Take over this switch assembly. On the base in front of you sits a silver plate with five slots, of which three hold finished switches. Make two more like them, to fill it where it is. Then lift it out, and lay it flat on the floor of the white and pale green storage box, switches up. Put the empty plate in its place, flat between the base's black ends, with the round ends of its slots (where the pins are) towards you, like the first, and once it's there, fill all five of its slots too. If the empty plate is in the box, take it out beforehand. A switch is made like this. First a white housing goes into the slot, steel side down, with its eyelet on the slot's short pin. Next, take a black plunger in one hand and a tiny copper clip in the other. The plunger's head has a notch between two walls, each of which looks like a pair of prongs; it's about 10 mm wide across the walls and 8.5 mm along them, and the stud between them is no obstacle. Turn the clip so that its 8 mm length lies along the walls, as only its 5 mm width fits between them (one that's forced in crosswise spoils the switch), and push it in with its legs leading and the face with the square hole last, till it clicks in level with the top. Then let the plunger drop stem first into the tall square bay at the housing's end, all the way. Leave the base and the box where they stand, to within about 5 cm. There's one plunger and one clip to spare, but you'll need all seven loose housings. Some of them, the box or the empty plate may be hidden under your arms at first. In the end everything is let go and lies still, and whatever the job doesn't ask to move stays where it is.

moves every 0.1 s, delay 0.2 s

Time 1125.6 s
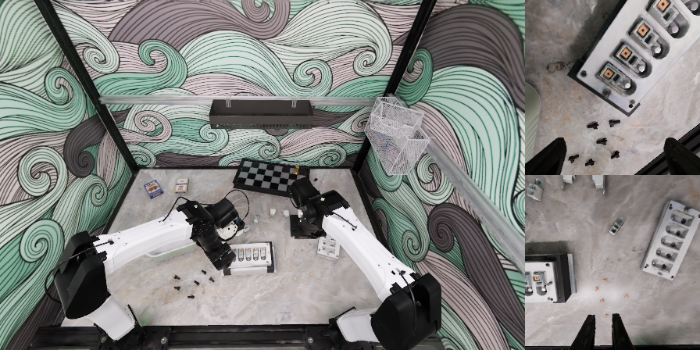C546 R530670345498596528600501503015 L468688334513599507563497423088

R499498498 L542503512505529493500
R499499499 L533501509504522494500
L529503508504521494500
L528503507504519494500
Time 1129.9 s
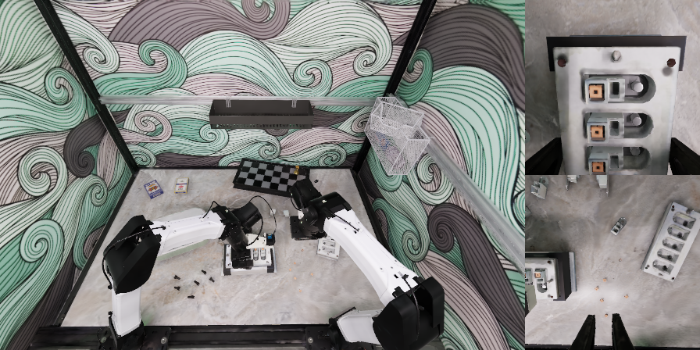C546 R530670344497596529600502505015 L488702339527596503509501400080

L499500500500500500481
L499500500500500500481
L498496499
L497493498499500501490
L497490498
L499486499
L500482500500500500490
L502478501
L502478502
L502479502
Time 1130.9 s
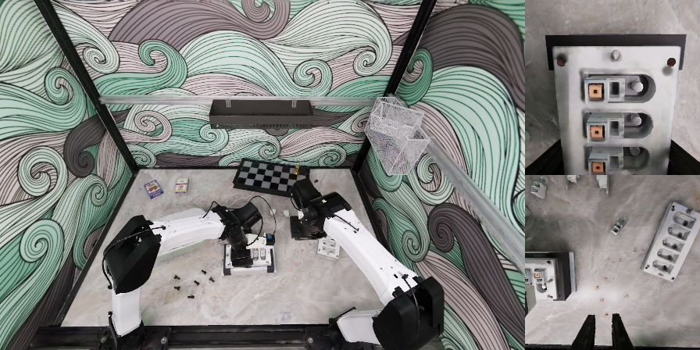C546 R530670344497596529600501505015 L488702339526596503509501400080

L502480502
L502480502
L502480502
L502480502
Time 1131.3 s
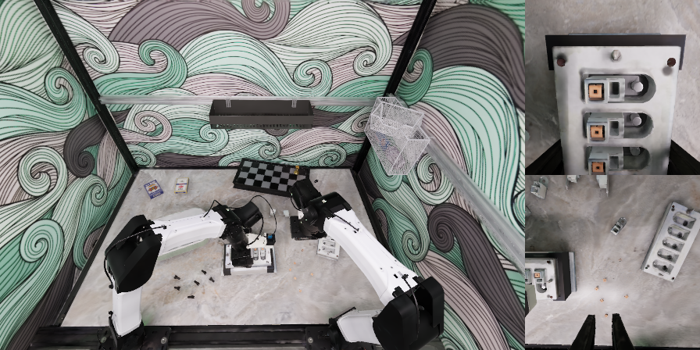C546 R530670344497596529600501505015 L488702339525597502509500400080

L502481502
L502485502502501497490
L503489502503501497490
L504490502503501496490
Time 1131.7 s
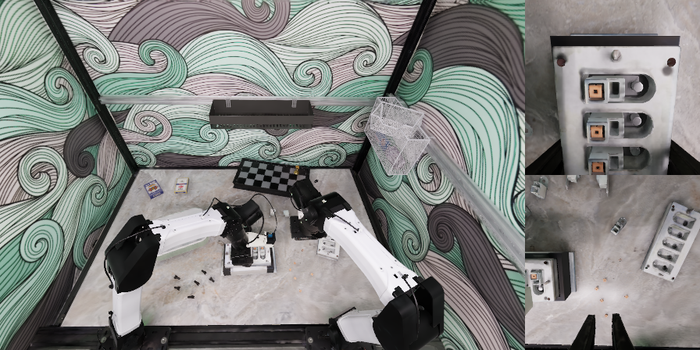C546 R530670344497596529600501505015 L488700339524597501509499400080

L504490502503501496490
L504491502502500496490
L505493502502500496490
L506498503502500497490
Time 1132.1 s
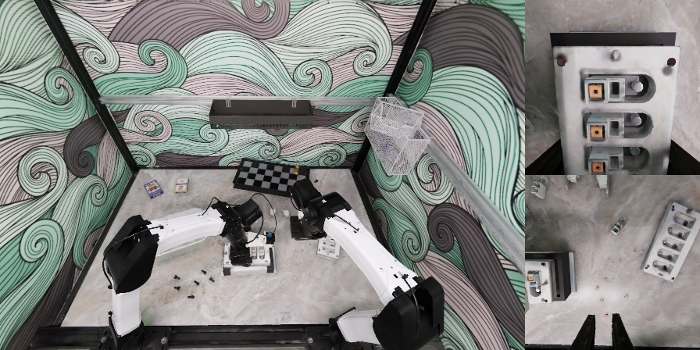C546 R530670344497596529600501505015 L487698339524597502508500400080

L505501503
L504502503
L503502502
L502503501
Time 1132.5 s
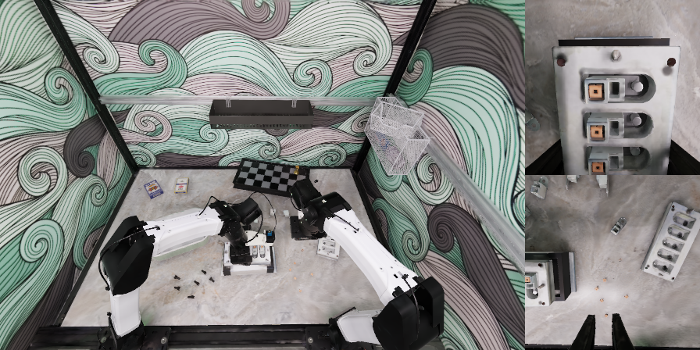C546 R530670344497596529600501505015 L488697339526597503508501400080

L501503500
L500503499
L499503499
L499503498
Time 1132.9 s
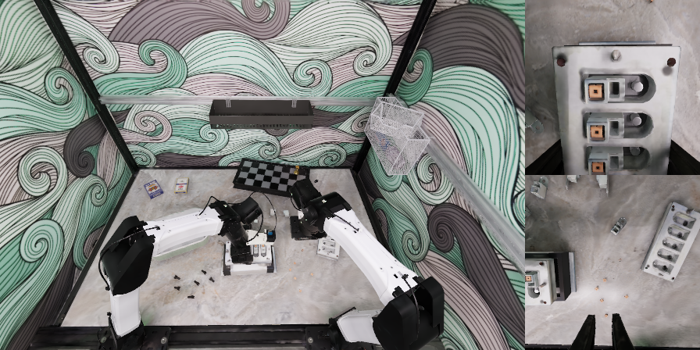C546 R530670344497596529600501505015 L489697340527596504508502400080

L499503499
L499502499
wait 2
L487487498497498503490
L474473496495496505490
L461457504496494503490
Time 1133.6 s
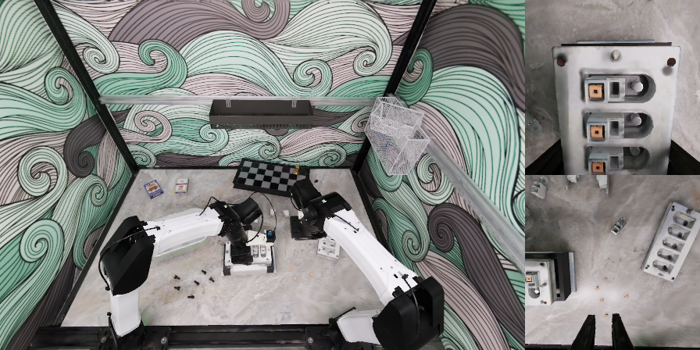C546 R530670344497596529600501505015 L488697339526596503508501400080

L454441515499492500490
L454442523502492497490
L456453523503494497490
L458468516501496499490
